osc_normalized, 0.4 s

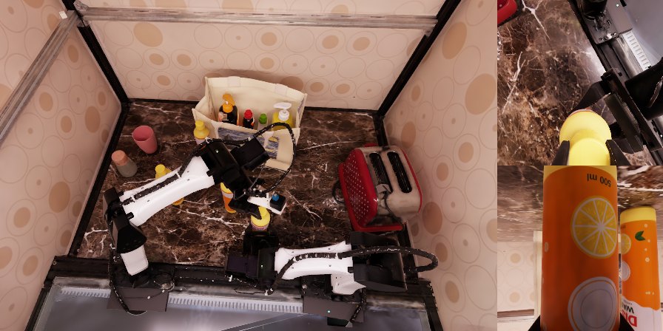R 158 -62 123, 88 6 -46, -6 100 2, 48. L 162 -60 233, -25 -48 -84, -89 45 1, 30. Camera -119 -42 977, 50 3 -87, 6 -100 0

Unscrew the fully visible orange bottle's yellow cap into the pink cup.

[0.002, -0.002, -0.005, 0.013, 0.005, -0.010, 0.93, 0.003, 0.053, -0.003, 0.017, 0.016, 0.735, 1.00]
